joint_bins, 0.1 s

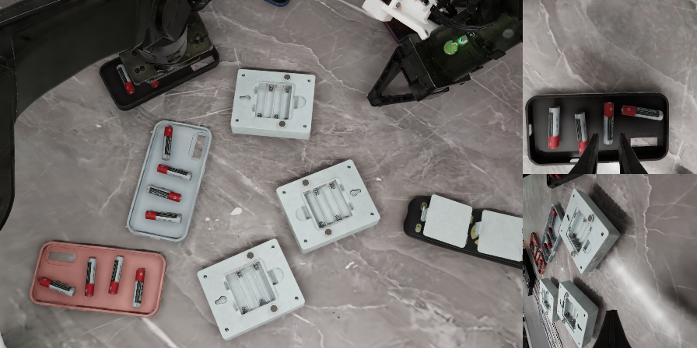R joints 13 121 85 -52 -44 -18, 361 -104 57, -15 68 -72, 47 -59 -66, 0. L joints -24 120 85 -39 -16 -51, 433 161 37, 35 15 -92, 47 -88 3, 22. Camera 11 13 723, 35 3 -94, 1 -100 -3

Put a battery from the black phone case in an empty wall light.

129 134 135 128 124 133 0 128 128 128 127 129 128 54
